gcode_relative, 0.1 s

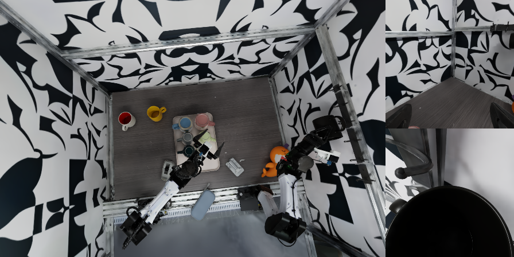R 292 -542 379, 56 -77 31, -12 -45 -88, 81. L 323 -60 330, 68 -73 7, -73 -68 2, 94. Camera 232 55 1088, 19 -3 -98, -12 -99 1

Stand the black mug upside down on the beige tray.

T1 G91 G1 X9.9 Y21.1 Z-3.3 A0.3 B1.3 C4.5 S62.7
